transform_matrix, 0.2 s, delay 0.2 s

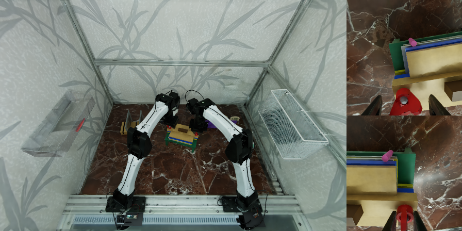R 359 -87 148, 0 0 -100, -27 -96 0, 21. L 409 78 154, 8 -8 -99, -43 -90 3, 58. Camera -115 62 886, 64 -1 -77, 0 -100 1
right matrix: 0.964 -0.266 0.001 0.359 -0.266 -0.964 0.003 -0.087 0.000 -0.003 -1.000 0.148; gripper: 0.021
left matrix: 0.898 -0.432 0.078 0.409 -0.427 -0.901 -0.075 0.078 0.103 0.034 -0.994 0.154; gripper: 0.058

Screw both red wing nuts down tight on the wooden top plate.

right matrix: 0.964 -0.267 0.002 0.359 -0.267 -0.964 0.003 -0.087 0.001 -0.003 -1.000 0.148; gripper: 0.000
left matrix: 0.844 0.532 0.074 0.409 0.536 -0.842 -0.063 0.082 0.028 0.093 -0.995 0.149; gripper: 0.059
